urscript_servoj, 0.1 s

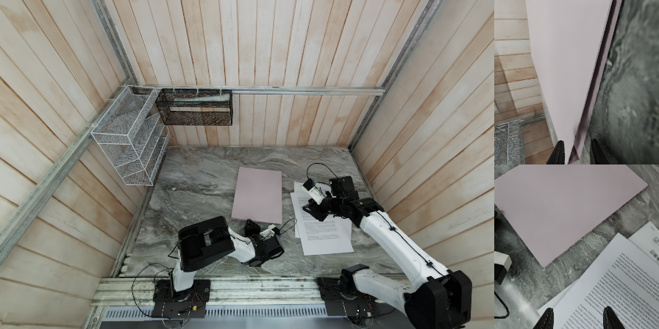R joints 15 63 48 -40 -18 -24, 267 -180 154, 45 44 -78, 70 -72 0, 39. L joints -70 110 44 0 -63 27, 251 53 23, 90 14 -41, -41 -4 -91, 22. Camera -126 72 876, 65 -1 -76, -1 -100 1
servoj([0.2600, 1.0996, 0.8438, -0.6969, -0.3102, -0.4178]) # right
rq_move(148) # right
servoj([-1.2167, 1.9247, 0.7616, -0.0085, -1.1027, 0.4677]) # left
rq_move(195) # left

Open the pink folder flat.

rq_move(146) # right
servoj([-1.2073, 1.9260, 0.7594, 0.0142, -1.0929, 0.4866]) # left
rq_move(196) # left
